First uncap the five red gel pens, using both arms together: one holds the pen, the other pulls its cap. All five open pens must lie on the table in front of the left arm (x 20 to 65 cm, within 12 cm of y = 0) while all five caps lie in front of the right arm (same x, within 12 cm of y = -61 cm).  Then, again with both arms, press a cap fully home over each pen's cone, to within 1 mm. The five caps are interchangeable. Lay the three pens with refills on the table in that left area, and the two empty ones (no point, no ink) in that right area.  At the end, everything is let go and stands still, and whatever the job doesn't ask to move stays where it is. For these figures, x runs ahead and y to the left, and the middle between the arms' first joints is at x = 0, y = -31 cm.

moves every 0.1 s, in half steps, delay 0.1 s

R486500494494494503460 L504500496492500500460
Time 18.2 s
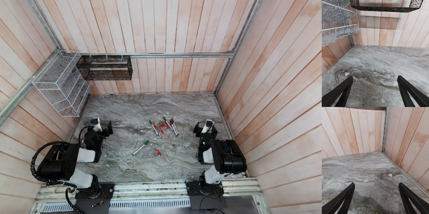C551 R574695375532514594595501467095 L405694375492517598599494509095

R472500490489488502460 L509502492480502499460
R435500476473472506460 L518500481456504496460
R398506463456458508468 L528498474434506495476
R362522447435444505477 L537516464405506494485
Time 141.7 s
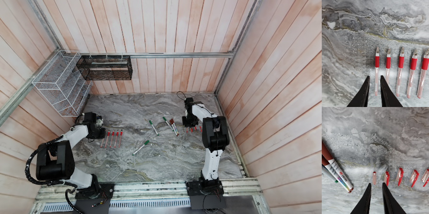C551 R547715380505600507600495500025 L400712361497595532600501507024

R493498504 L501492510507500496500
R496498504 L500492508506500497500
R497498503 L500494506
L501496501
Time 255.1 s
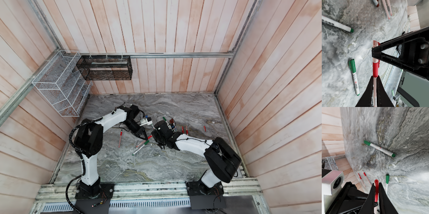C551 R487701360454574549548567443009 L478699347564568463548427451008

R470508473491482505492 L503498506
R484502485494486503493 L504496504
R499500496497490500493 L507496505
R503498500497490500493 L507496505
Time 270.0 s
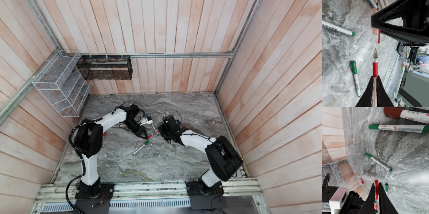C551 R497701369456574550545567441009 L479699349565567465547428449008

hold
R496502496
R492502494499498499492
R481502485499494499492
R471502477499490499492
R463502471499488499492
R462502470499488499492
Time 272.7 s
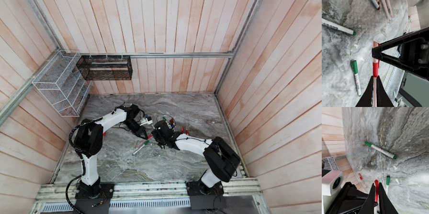C551 R487701361455573551548568444009 L478699349564568465548429449008

R497504494494492500492 L500496494
R497504494494492500492 L500496494
R497504494494492500492 L500498494
R497504494494494500492 L499496496
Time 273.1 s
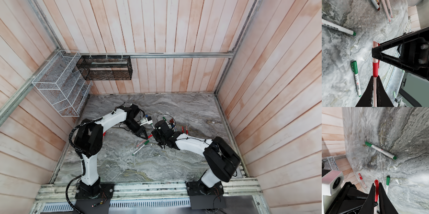C551 R487701362454573550548568445009 L479699349564568465549429450008

R497504494494494500492 L499498496
R497504494494496500492 L499498496
R497504494 L499498496
R499504496
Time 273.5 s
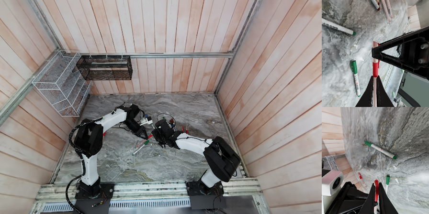C551 R487701361454574548549567444009 L479699349564568465549428451008

R499504496
R500504497
hold
R503500497500500500516
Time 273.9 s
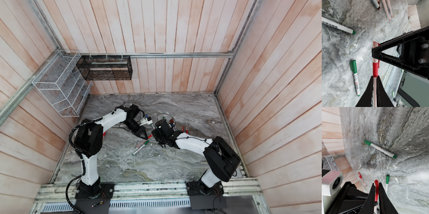C551 R487701361453574547549567444009 L478699348564568464549428451008

R506500497501500499516
R524488497501500499514
R552474512506510495500 L495504494493496507493
R582464525505510490500 L489504494492494510493
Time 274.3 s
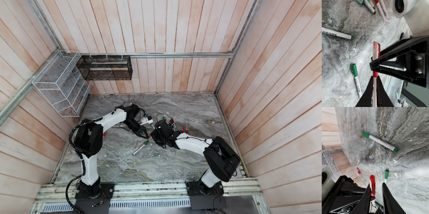C551 R485701357448575540552566445024 L480698349566566465543428446008

R602458529502506485500 L485506495494492511493
R627470544496488471500 L457506501499482517493
R636476555488470460500 L429506505507472523493
R653484564483450445500 L382506516515456535493
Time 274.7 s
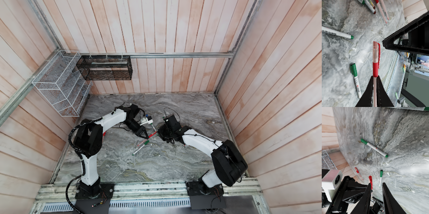C551 R497696361449579534557561445025 L478698349567567467545428447008

R666508555476434432500 L350504531526444544493
R680528534473422419500 L330510541529436552493
R689532518474416412500 L320518542527434559493
R685526507479418411500 L315524541521432565493
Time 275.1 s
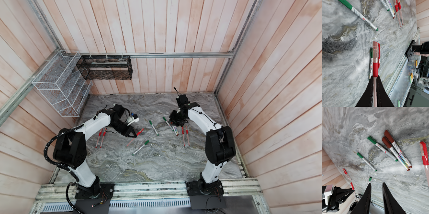C551 R517694377462591515583541462025 L458696351562578492567442453008

R684518506486422410500 L313526541518430567493
R653516496491440425500 L307534538514428569493
R628514492492456437500 L304540535509428570493
R596510486494476452500 L319562530505432565493
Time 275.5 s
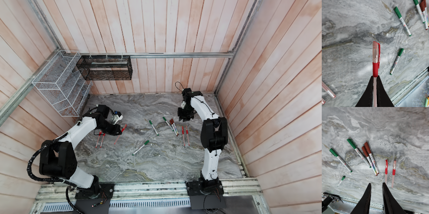C551 R534697381486599503599514494025 L433698357538591517590467473008

R574504492496488463500 L335580526503438562493
R563502494499498469500 L376592518501452548493
R557500497499504472500 L409596515501464537493
R555500498500506473500 L440584511502476526493
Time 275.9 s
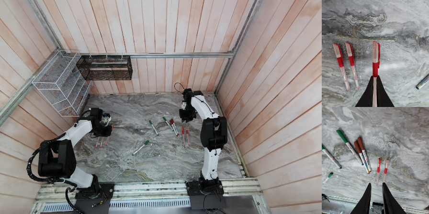C551 R538698379493600500600507505025 L414709360513596524599488495008

R552500498500508473500 L456566511503482521493
R548502499500506476500 L464540511505484517493
R538502500501506480500 L467526508503484516493
R528500501502504485500 L470520503501484513493
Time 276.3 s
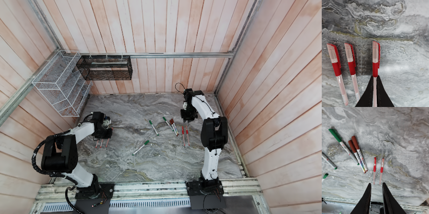C551 R541698379498600500600502504025 L412717362508596525600492498008

R518500502501504489500 L470518497498484513493
R511500501502502493500 L472520493495486513493
R506500500 L472520490495486513493
L471520489495486513493
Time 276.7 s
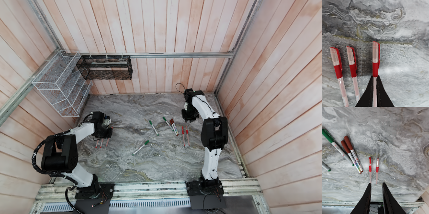C551 R544698379504600500600496503025 L411717363508596527600493498008

L475516490495488513493
L479508495497490508493
L487502498498494507493
L494500500
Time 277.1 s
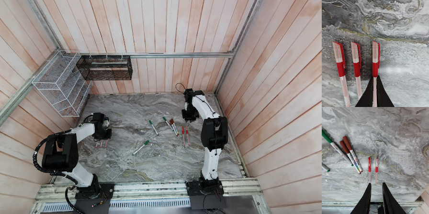C551 R545698379505600500600495503025 L409719362502597525600497504008

hold
hold
hold
L503500500
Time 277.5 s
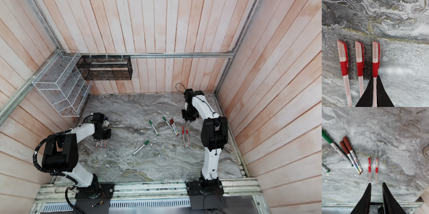C551 R545698379504600500600496503025 L408719362500597525600499505008

hold
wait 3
L503490500504502499515
L503480500507502499515
L501470501510502499513
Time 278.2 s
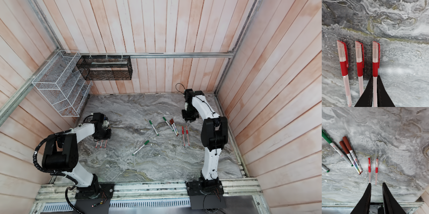C551 R545698379505600500600495503025 L408719362500597525600499505015

L501462501513502499500
L503438500511502501500
L503420497507502499500
L502404496497502500500
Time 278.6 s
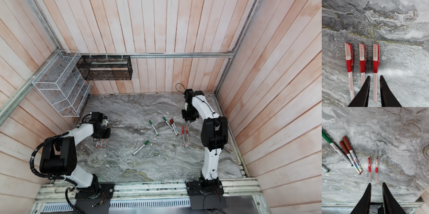C551 R545698379505600500600495503025 L408715362500596529600499505022

L501390501490500498500
L502400496490502498500
L502420482490502498500
L503456470489502499500
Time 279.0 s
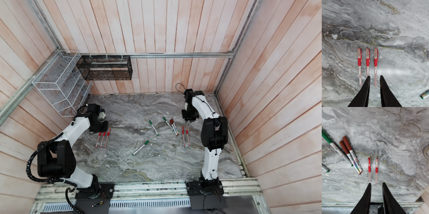C551 R545698379504600500600496503025 L407699365500596529600499505022

L503470473492502500500
L502474485
L502476493
L501476499
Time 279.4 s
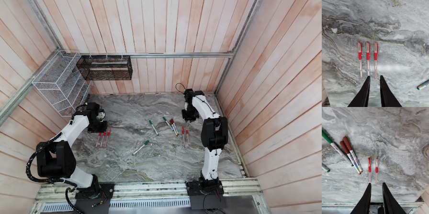C551 R545698379504600501600496503025 L407698362500597523600499505022

L501476501507502499500
L501478504507502499500
L501484504
L501494501
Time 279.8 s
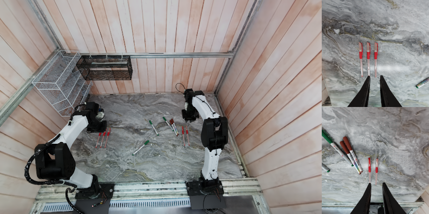C551 R545698379504600501600496503025 L407695362500597525600499505022

L501500501
hold
hold
hold
hold
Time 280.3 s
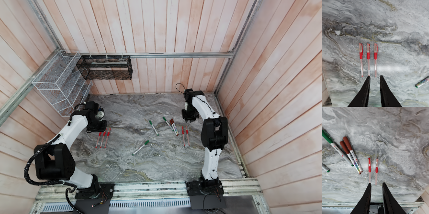C551 R544698379504600501600496503025 L408694362500597525600499504022

hold
hold
hold
hold
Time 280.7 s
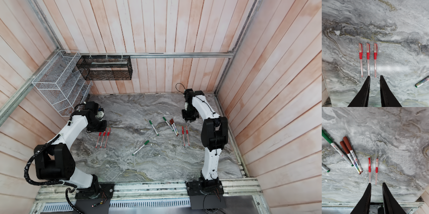C551 R544698379504600501600496503025 L408694362501597525600498504022

hold
hold
hold
hold
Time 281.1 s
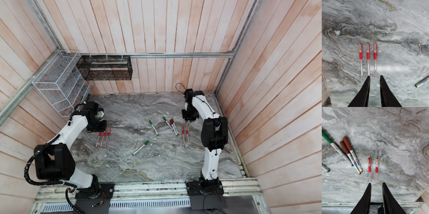C551 R544698379504600501600496503025 L408694362501597525600498504022

done
